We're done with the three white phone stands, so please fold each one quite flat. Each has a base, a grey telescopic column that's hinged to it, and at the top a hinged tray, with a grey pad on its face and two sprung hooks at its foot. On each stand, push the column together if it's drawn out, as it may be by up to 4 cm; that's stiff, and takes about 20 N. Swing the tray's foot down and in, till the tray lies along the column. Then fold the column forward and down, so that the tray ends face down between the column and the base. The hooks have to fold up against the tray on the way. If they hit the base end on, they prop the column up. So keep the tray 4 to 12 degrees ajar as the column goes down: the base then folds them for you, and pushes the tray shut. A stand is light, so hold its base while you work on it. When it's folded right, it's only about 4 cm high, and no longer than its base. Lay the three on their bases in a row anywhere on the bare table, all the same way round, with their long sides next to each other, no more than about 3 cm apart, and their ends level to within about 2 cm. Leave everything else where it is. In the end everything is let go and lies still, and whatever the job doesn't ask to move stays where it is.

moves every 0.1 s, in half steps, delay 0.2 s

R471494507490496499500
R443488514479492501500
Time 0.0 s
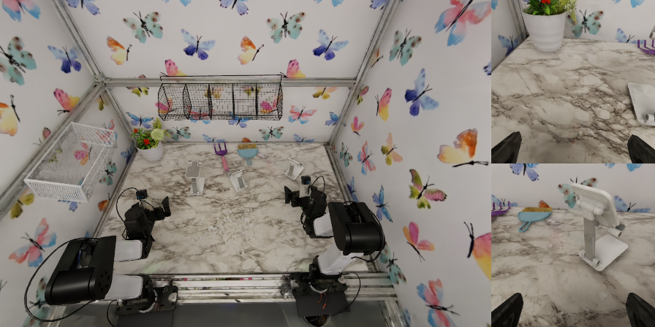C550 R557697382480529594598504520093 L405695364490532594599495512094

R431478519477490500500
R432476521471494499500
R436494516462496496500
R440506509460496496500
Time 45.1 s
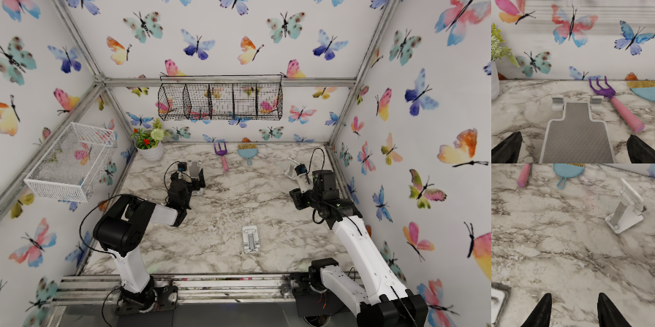C550 R549670358474570567593499537042 L441685396502514599600497498092

L502528501493502504500
L502528501493502504500
L502528501493502502500
L502526501495502503500
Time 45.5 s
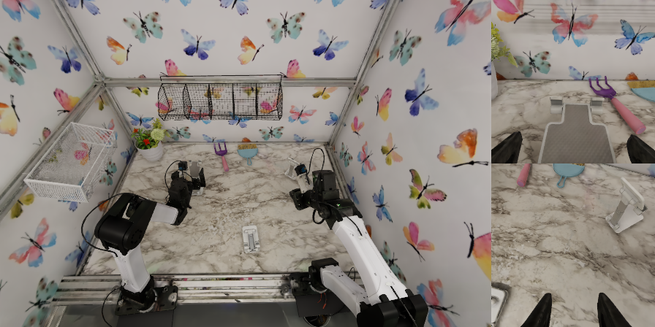C550 R549671357474570566593499537042 L441685397502514599600497498092

L502524501495502503500
L502514501
hold
hold
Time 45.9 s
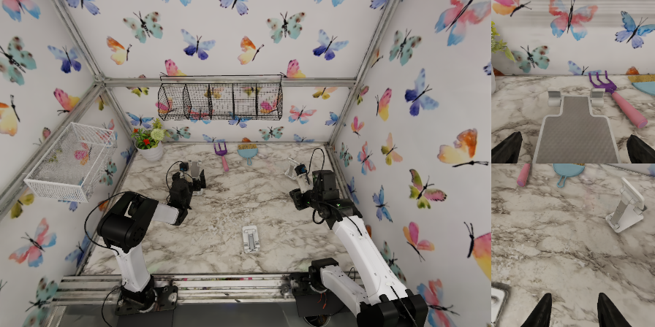C550 R549671357474570566593499537042 L441688397503517598600498498092

hold
R502500501500500500460 L500498500500500500460
R502500501500500500460 L500498500500500500460
R475512510496498507481 L500478500500500500473
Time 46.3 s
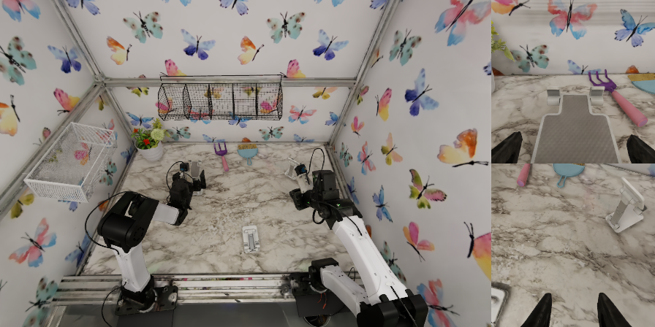C550 R549671357474570566593499537031 L441689397503517598600499497083

R447522519492496514500 L498458499500498500484
R424530528488494522500 L499438498500498500484
R438518525494496521500 L499436498502498499484
R437512529496498524500 L505426483507502498490
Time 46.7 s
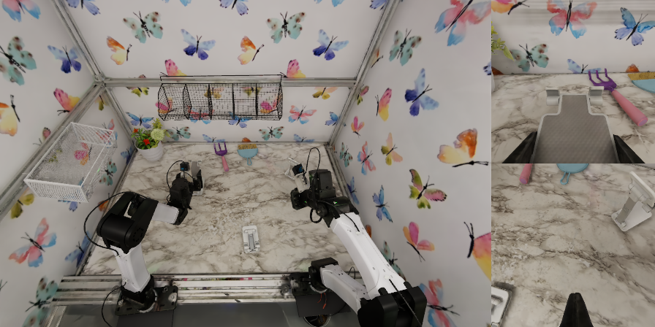C550 R547672358473572564593502538000 L441688398503518598600499497063

R428512531495498526500 L510422472509504496490
R411524532490494528500 L512420456509504496490
R431514527493496525500 L511432459509504496490
R430506529493496525500 L517464453507506498490
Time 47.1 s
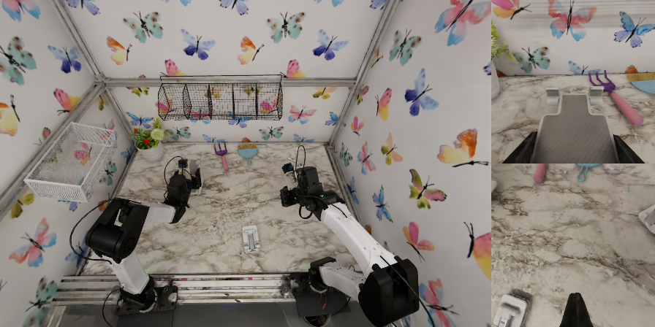C550 R535679362464574557591514540000 L441682395503521598600500497063

R423502531493496527500 L521492444504508499490
R408512536490494528500 L524508432502508499490
R427512524491496525500 L520490447509506496490
R427510524489496524500 L513478473516502494490
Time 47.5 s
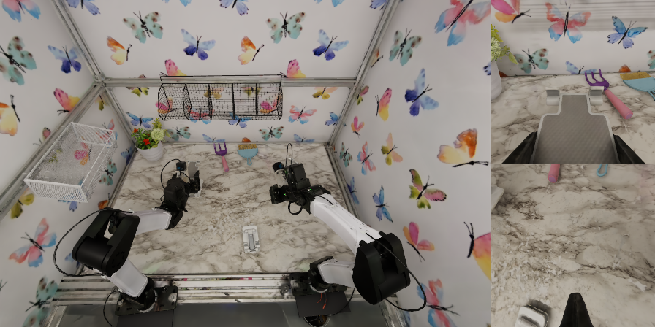C550 R525683366455574550588526540000 L442681388506523597600500494063

R422506527489494526500 L506478493520500493490
R408512534487492527500 L505494497519498492490
R428512522488494522500 L505500497516498494490
R427514518486494521500 L505502495514498495490
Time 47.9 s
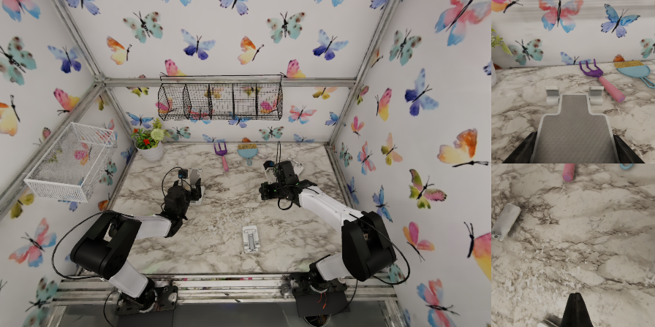C550 R514687370448573543584537539000 L444685383508523597600500491063

R422512521486494523500 L505490497516498494490
R408520525481492524500 L505496497514498495490
R427518518485494519500 L505494495512500495490
R428518514483494518500 L505492495507500496490
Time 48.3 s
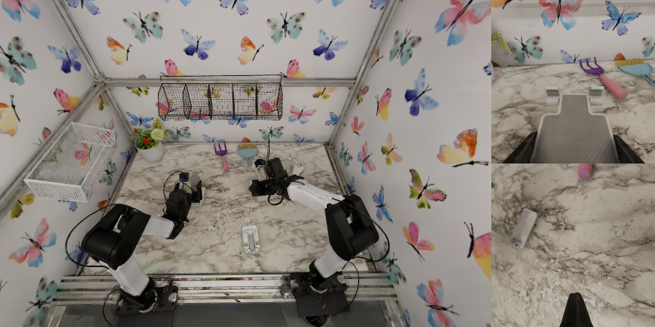C550 R503691374440572536580547537000 L444689384508521597600500492063

R424516515480494520500 L506492493505500497490
R411522522478492521500 L506492493
R430522513481492518500 L506492493
R431526509479492517500 L506492493
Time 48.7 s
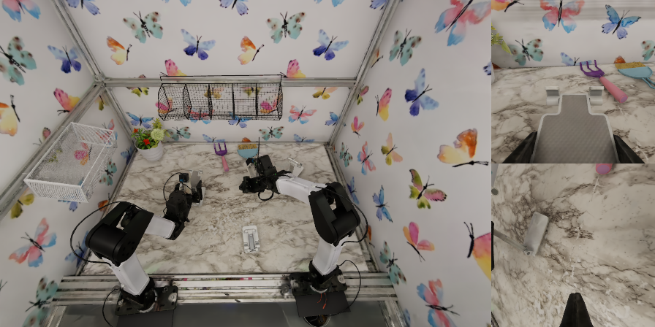C550 R493694378434570527575557534000 L444689384508519598600500492063

R425524509475492516500 L506492493
R411528516473490518500 L503494495
R431528502476492512500 L501494498
R437534496473492509500 L500494500
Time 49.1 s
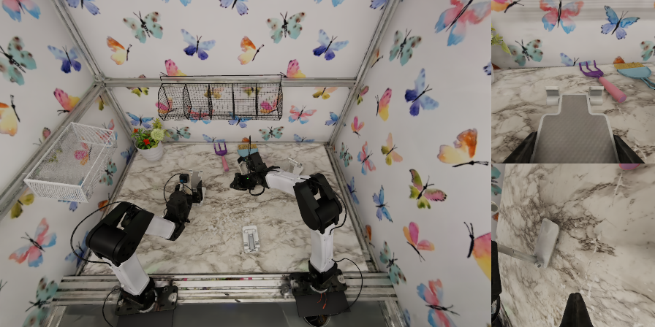C550 R482698383429567519570565530000 L444689383508518598600500492063

R435536497469490508500 L500494500
R424538507466490510500 L500494500
R439540494469490508500 L500494500
R451540483468492504500 L500494500
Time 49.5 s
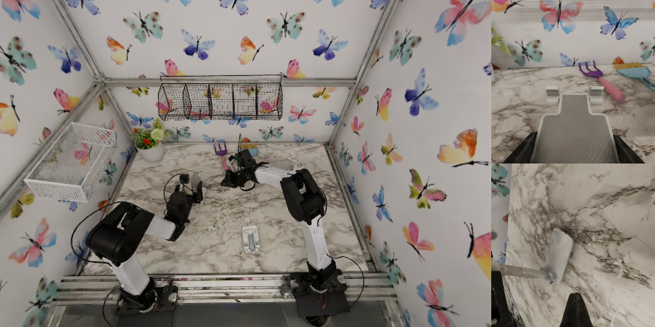C550 R470700387424564511565572525000 L444689383508518598600500492063

R459534483470492503500 L499494502
R457530489474492504500 L499494502
R464532486477492502500 L499494502
R472534480477494500500 L499494502
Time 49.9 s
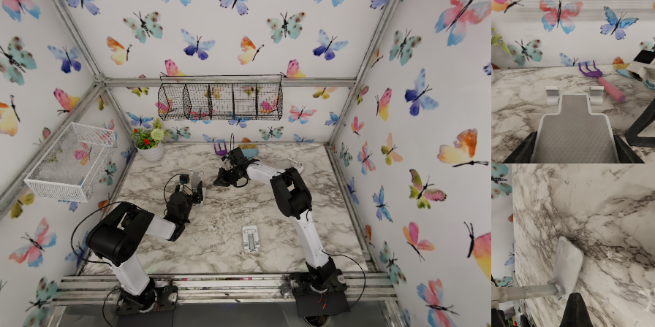C550 R462704390422562502561577519000 L444689383508518598600499492063

R477532479480494499500 L499494502
R478530480482494499500 L499494502
R480528482484494500500 L499494502
R482530483484494500500 L499494502
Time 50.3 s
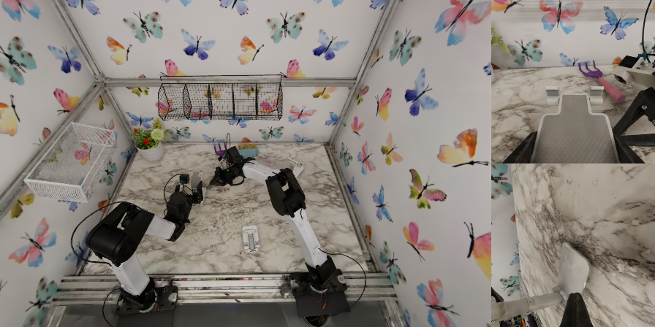C550 R458705391421561497560578515000 L444689383508518598600499492063

R482530483484494500500 L499494502
R484528481485494500500 L499496502
R489526479488494499500 L500496500
R494524478488494499500 L500496500
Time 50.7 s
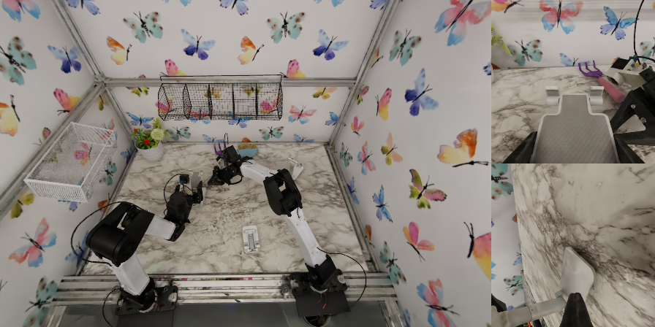C550 R455706391420560495559579513000 L444689383508518598600499492063

R495522480490496499500 L500496500
R495522480492496500500 L500496500
R495524480492496498500
R496524482492496498500
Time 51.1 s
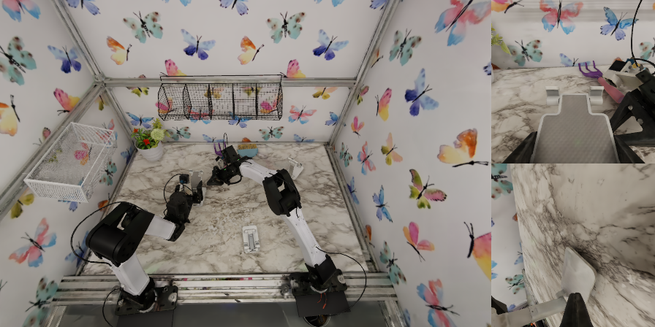C550 R455706391420560493559580511000 L444689383508518598600499492063

R498522485494496498500
R502514492
R503504497
hold
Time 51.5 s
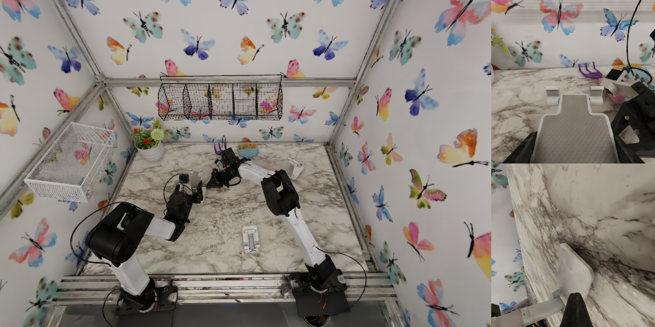C550 R454709389421560490559580510000 L444688383508518598600499492063

hold
R475508493500502500500
R445514490
R425518486502506501500
